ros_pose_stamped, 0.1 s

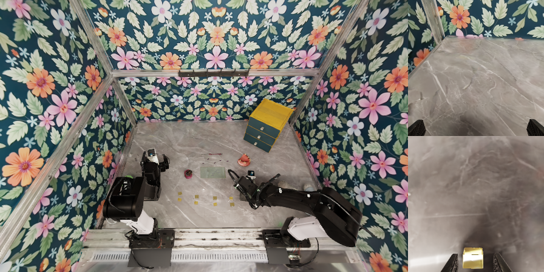R 205 -163 21, 41 -6 -91, -13 -99 1, 32. L 381 340 104, 94 21 -27, 20 -98 -7, 92. Camera -113 62 906, 63 0 -78, 0 -100 -1
right_pose: {position: {x: 0.2045, y: -0.1634, z: 0.0205}, orientation: {x: 0.975, y: -0.063, z: 0.213, w: 0.018}}
right_gripper: {position: 0.0324}
left_pose: {position: {x: 0.3805, y: 0.3397, z: 0.1039}, orientation: {x: -0.796, y: -0.059, z: -0.596, w: 0.086}}
left_gripper: {position: 0.0920}

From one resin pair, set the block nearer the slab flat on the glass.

right_pose: {position: {x: 0.2074, y: -0.1612, z: 0.0185}, orientation: {x: 0.975, y: -0.060, z: 0.212, w: 0.015}}
right_gripper: {position: 0.0310}
